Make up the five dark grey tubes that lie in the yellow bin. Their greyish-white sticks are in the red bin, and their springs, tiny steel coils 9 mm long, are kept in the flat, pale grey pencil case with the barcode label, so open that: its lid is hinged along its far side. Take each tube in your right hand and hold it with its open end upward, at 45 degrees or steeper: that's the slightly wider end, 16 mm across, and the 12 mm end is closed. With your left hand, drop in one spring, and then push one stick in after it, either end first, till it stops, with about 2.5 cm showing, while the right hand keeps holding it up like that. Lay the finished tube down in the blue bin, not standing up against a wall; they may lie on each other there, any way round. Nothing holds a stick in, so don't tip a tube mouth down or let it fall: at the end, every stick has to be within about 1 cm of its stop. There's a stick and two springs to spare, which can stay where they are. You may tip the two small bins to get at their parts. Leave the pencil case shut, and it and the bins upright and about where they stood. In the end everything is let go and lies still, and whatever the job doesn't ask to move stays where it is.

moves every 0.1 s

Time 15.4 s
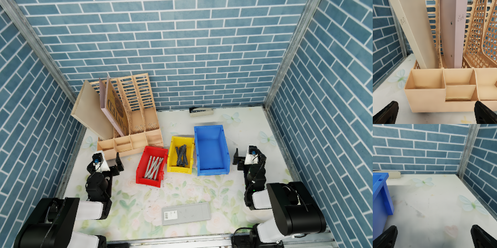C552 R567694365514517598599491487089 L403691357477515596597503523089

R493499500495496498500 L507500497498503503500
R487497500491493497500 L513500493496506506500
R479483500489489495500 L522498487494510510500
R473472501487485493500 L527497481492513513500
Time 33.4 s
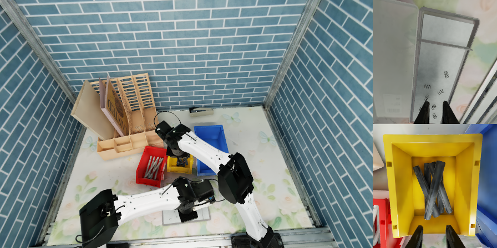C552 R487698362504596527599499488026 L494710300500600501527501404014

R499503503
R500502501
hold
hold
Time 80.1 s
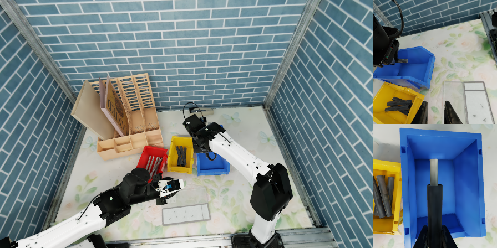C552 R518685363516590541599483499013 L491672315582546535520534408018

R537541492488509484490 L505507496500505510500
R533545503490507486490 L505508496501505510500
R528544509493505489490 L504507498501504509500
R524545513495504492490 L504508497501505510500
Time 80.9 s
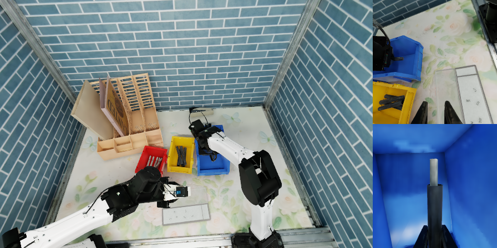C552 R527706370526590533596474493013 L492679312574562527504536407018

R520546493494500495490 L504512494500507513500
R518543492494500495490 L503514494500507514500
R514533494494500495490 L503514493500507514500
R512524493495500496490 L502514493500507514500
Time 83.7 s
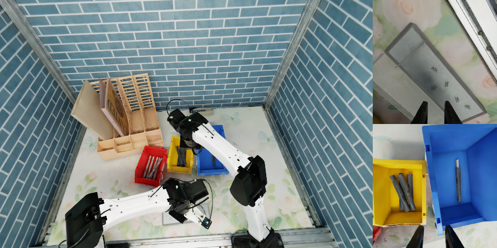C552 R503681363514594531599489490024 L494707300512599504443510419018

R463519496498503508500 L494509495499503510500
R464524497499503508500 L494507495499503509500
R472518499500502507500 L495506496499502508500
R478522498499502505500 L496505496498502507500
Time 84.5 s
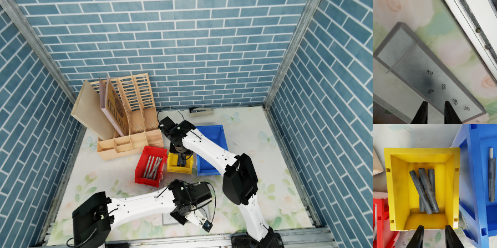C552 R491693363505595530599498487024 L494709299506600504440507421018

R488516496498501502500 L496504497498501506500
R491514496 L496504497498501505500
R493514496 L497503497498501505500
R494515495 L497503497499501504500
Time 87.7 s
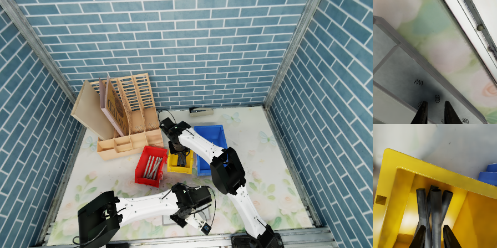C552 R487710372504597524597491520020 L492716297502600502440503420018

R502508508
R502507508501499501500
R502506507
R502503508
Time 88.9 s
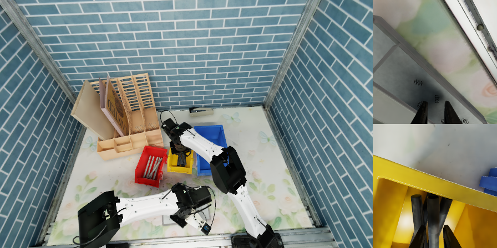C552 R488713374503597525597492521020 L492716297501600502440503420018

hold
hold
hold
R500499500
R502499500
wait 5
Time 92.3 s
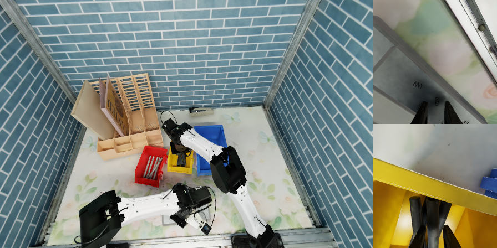C552 R489714374503597525597492521020 L492717297501600502440502420018

R501510500 L500505500
R501510500 L499506500
R500505502 L500504500
R499502503 L501502501
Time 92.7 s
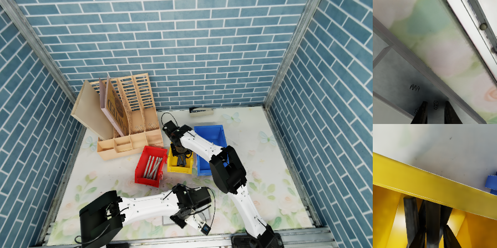C552 R489717374503597524597491521020 L492718297501600502440502420018

R499500503
R499500502
R500500501500500500487 L501500501500500499487
R500500501500500500487 L501500500500500499487
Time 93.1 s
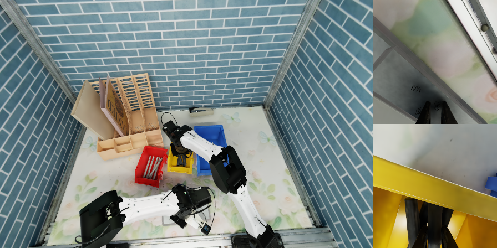C552 R489717374503597525597492521014 L492718297501600502440503420007

R500500501500500500492 L500500500500500500494
R500500501500500500493
R500500501500500500493
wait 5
R496485499501500501490 L502490500500500496500
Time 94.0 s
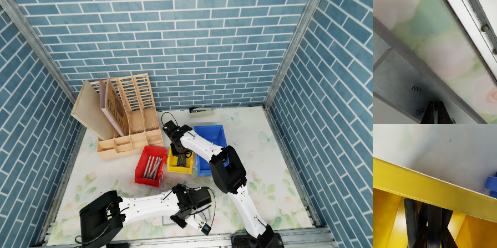C552 R489716374503597525597492521014 L492718297502600502440503420003

R493470496503500502490 L503479501500500491500
R489456495504500503490 L504466500502497486500
R488449493504499504490 L506454500504494481500
R481441495508495507490 L507447501507489478500
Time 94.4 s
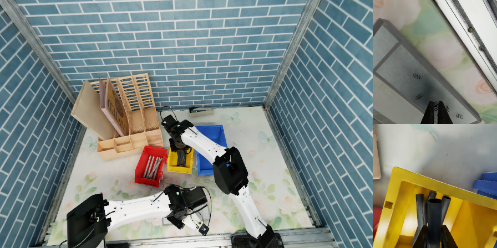C552 R487704376499596529598495521014 L491711296511599504442510419003

R477439495510492510490 L506447501508485477500
R474444497513490512490 L504450503507482478500
R471449502516489514490 L503450505507481478500
R470458503518489516490 L503450511506480477500
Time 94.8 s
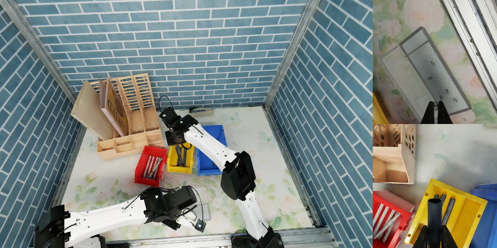C552 R481686376484590541596504528014 L490697296529595513458525413003

R469467502519488516490 L501449515506479476500
R469474500520488516490 L500448518506479475500
R467475501521488517490 L499447520505480475500
R468474499522488518490 L498446523505480474500
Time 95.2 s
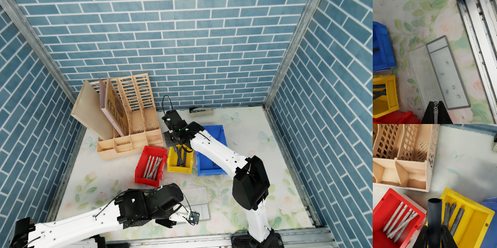C552 R477680374470581550592511538014 L489685297543588522477534409003

R468472499524489519490 L497446524505481474500
R474476501519492515490 L499460518504486480500
R475475499519491516490 L499459519503488479500
R476474496521491516490 L498457520502488476500
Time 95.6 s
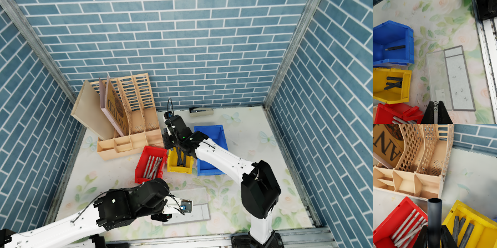C552 R472676373454565560586517548014 L486673302555577532499539408003

R480477488522490517490 L495450525502487473500
R480473485523489517490 L495443526503488470500
R481472490520491515490 L499452520503491475500
R484469488521491516490 L500454519503492475500
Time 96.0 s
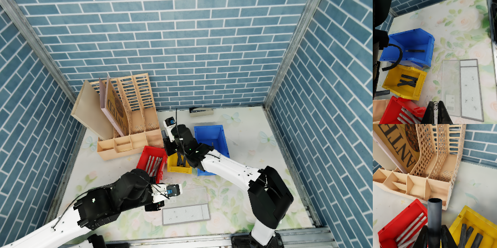C552 R471673369443550565580518557014 L482663309565564540518538410003

R487469483522491517490 L499453520502491474500
R490476483517492513490 L500458517503493477500
R491472480519492514490 L499453518504492475500
R493469476522491515490 L499450518504492473500
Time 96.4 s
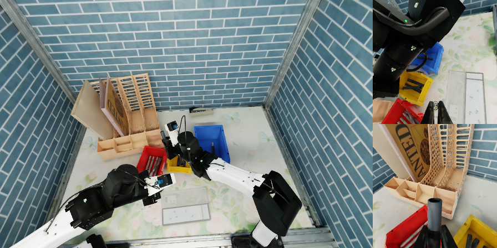C552 R471669364434534567575518564014 L480656314572553546532534411003

R499470466524490516490 L495448522504490469500
R501467462525490517490 L494445522505489467500
R503461460527490518490 L493446520506490466500
R506458458527490518490 L493446520507490465500
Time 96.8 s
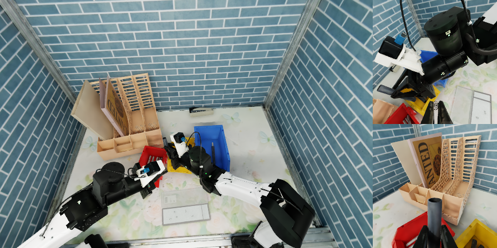C552 R474666353426514566567514573014 L477648320576535555549525416003

R503464469522492515490 L495453514507493472500
R506466469520493514490 L497457515506494474500
R508471469519493512490 L498460516506494475500
R510478466517493511490 L496466517505494476500
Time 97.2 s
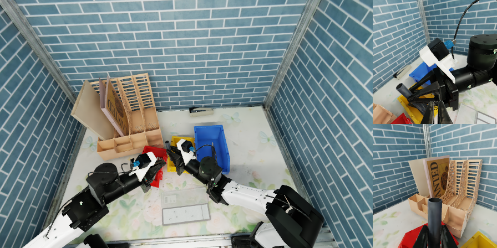C552 R477660347422497563562509578014 L476644324577522560558516420003

R508481469515494509490 L498473517505494479500
R506485472513494508490 L498474515505494482500
R505489475511495506490 L499475514505494484500
R505492478509496506490 L497475512505494485500
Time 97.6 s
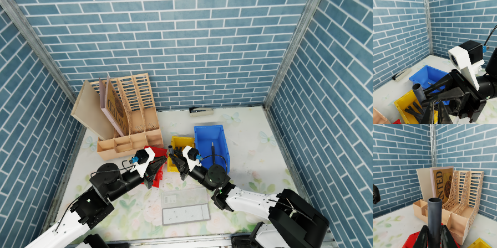C552 R480657340420485559559504581014 L477644329577513563562507422003

R504493480508496505490 L495476512505494486500
R503495483506496504490 L494477510506494488500
R503496484506497504490 L494478510506494489500
R503497484505497503490 L495479509506495489500
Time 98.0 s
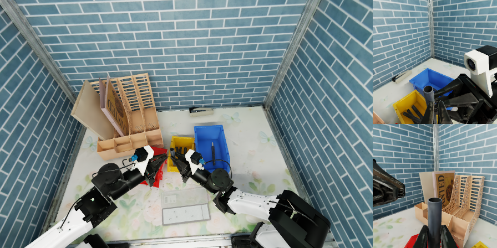C552 R482656337420480557558502582014 L478644331576509564564503424003

R503499483505497503490 L495481509505495490500
R502498485504497503490 L495480508505495491500
R500498488503497503490 L494479506505496492500
R500498490502497502490 L494478504506496492500
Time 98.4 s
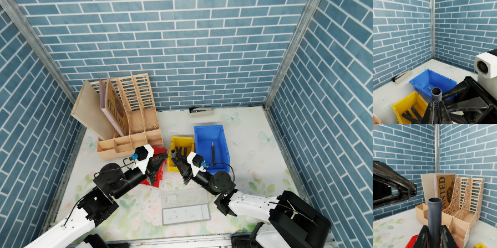C552 R483655336420478556557501582014 L478645332575508565565501424003

R499499491502497502490 L494479504506496493500
R499500491502498501490 L494480503506497494500
R499502492 L494480503506497494500
R499502493 L495482502505497495500
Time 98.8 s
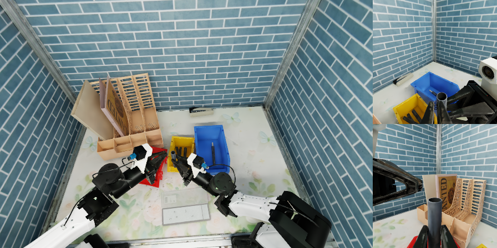C552 R483655334419477554556500583014 L477643333574504567567501425003

R500501496 L496485501504498496500
L497490500502499497500
L498494499
L499497500
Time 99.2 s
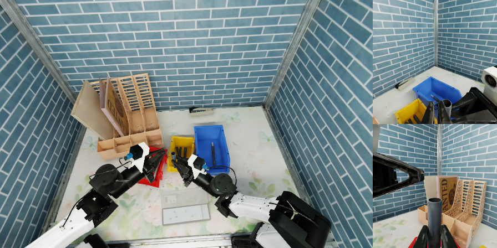C552 R483655333419476554555500583014 L476640333574500568568501427003

R499502500
R499502501
R499502501
R500502501
R500502501
R500502501
R500502501
R500502501
R500502501
R500502501
R500502501
R500502501
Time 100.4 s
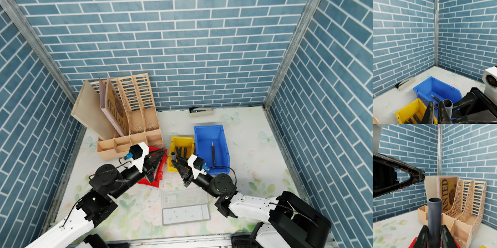C552 R483655333419476553555500583014 L476640333573500568568501427003

R500502501
hold
hold
hold
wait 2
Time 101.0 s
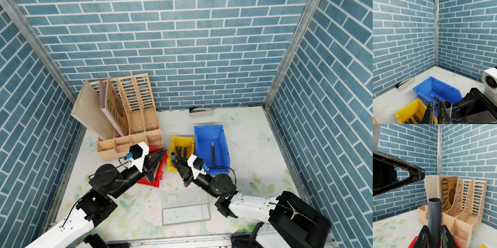C552 R483655333419476554555500583014 L476640333573500568568501427003

hold
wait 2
L505495500502500499500
L510489499503500498500
L518490499503500497500
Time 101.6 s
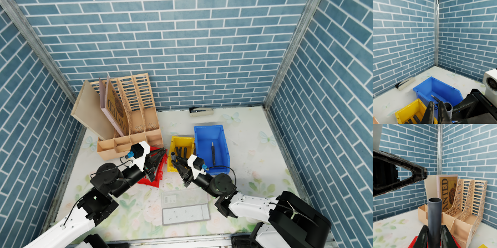C552 R483655333419476554555500583014 L478639334573500568568501427003

L523493498503501497500
L519504499502500499500
L512513500501499500500
L505511500
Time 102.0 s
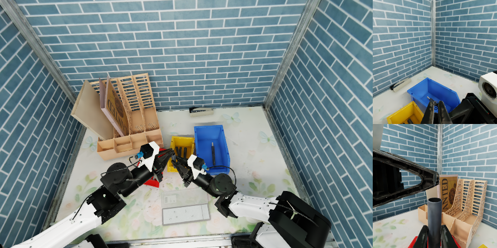C552 R483655333419476554555500583014 L484641334574501567567501426003

L501510499
L499510499
L498509500500499500500
L498508500
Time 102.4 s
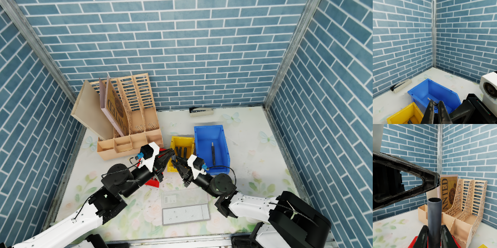C552 R483655333419476554555500583014 L484641334574499568568501426003

L499508500
L500508499
L500508499
L500508499500500501517
L500508499500500501517
L500508499500500501510
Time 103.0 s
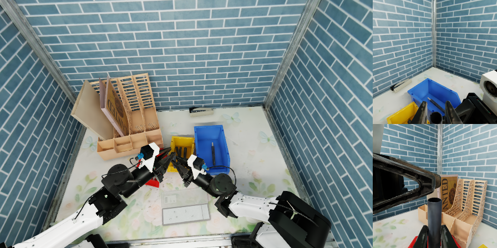C552 R483655333419476554555500583014 L484642334574499568568501426019

L500506499
L500503499
hold
L497494497501500499500
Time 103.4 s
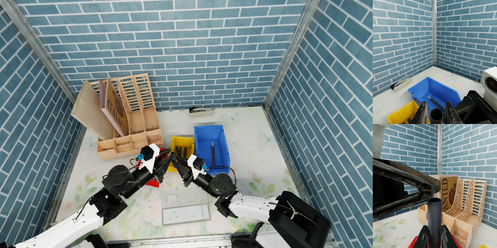C552 R483655333419476554555500583014 L483643334574500568568501426019

L494488495502500499500
L491487492501501499500
L488488490500502500500
L481496493495502503500
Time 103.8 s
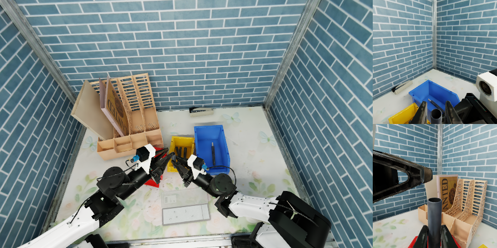C552 R483655333419476554555500583014 L481639332573497568568501427019

L475505497490502506500
L472518504484501509500
L473526507480500510500
L484522504483501508500
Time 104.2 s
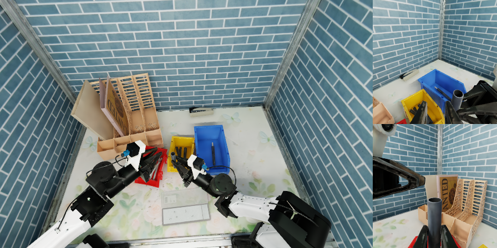C552 R483655333419476554555500583014 L470644336570510571571497430019

L487528503480501508500
L487531503479500508500
L488523504482499506500
L488527505481498507500
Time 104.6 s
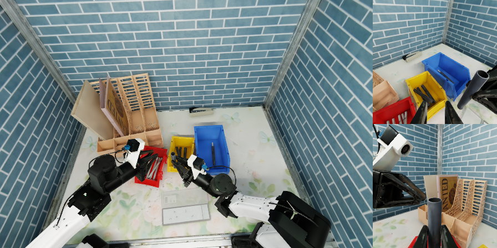C552 R483655333419476554555500583014 L466652338567526570574491433019

L489531506479497508500
L485534510477494510500
L483536511477491511500
L484535510477490512500
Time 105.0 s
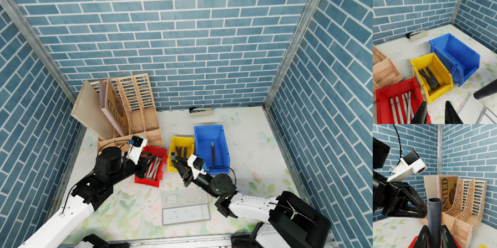C552 R483655333419476554555500583014 L462665342558549565579484441019

L484533509478490512500
L486532508478489513500
L486531507478489513500
L488530505478489514500
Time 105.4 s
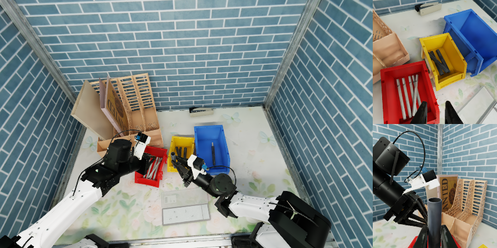C552 R483655333419476554555500583014 L459675346545568557586483452019

L489530503479490515500
L487530502479489516500
L486530500479489516500
L485530500479489516500
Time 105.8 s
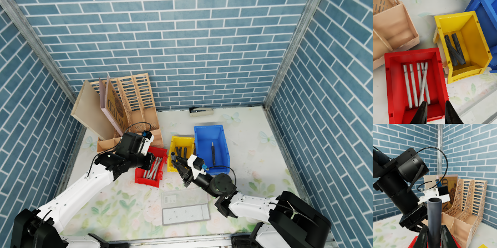C552 R483655333419476554555500583014 L457684350531582548592487463019

L485528499480489516500
L488520496485491513500
L489517494487493511500
L490514493489494509500
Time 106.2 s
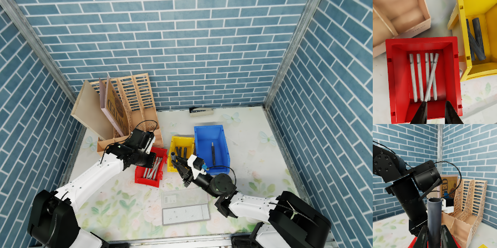C552 R483655333419476554555500583014 L454693351516592535596494473019

L492512495490495508500
L493511496491496508500
L493509495492496507500
L494507495493497506500
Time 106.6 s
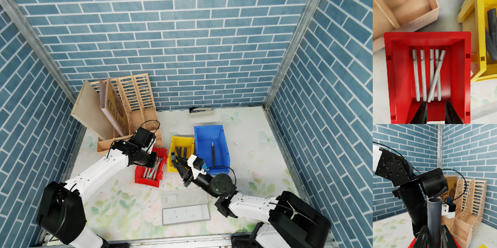C552 R483655333419476554555500583014 L453697352510595530597497477019

L495507495493497505500
L496507495494497505500
L496506496494497504500
L497503495495498504500
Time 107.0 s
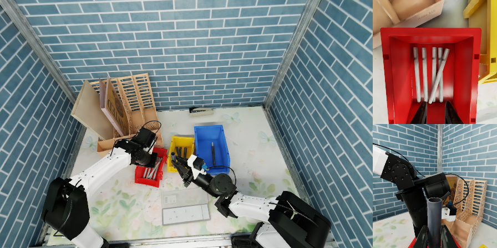C552 R483655333419476554555500583014 L452700352507596527598499478019

L497500495496499503500
L497498495497499502500
L497498494497499502500
L497498494497499502500
L497498494497499502500
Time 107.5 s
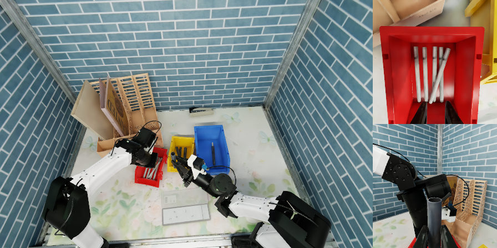C552 R483655333419476554555500583014 L452700352506596526598500479019

L498497495497499502500
L499498497
L499500498
L499502498
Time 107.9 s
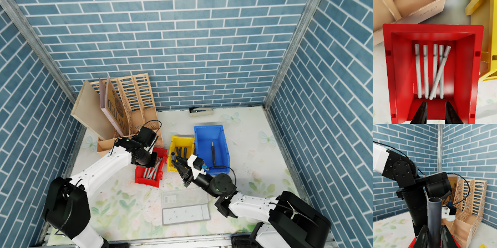C552 R483655333419476554555500583014 L452699351505597524598500479019

L499503498
hold
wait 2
L504501506501504498500
L507501511501508496500
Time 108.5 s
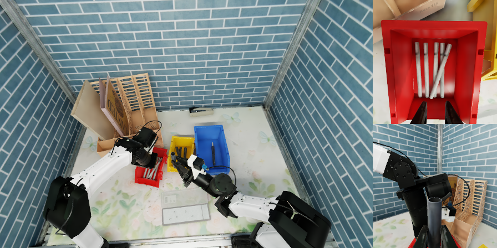C552 R483655333419476554555500583014 L452700351504597523598501479019

L512503519502515493500
L518503525503520490500
L519504532504522489500
L521505535504522489500
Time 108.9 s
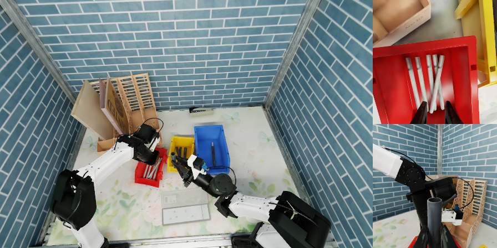C552 R483655333419476554555500583014 L454703356511597522594497466019

L519509532505519491500
L516511527506516493500
L511508518505511495500
L510507512504508495500
